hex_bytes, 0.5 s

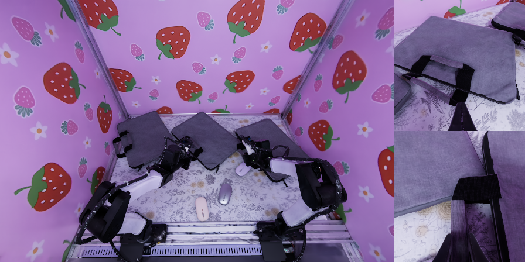R 272 831 504, -25 75 62, 93 0 38, 20. L -51 749 464, 42 53 73, 87 -1 -49, 0. Camera 879, -1 77 64, 100 1 0

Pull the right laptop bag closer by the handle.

7FF7FA8027FF7ED804D9D81984D82179F7FA842FE9
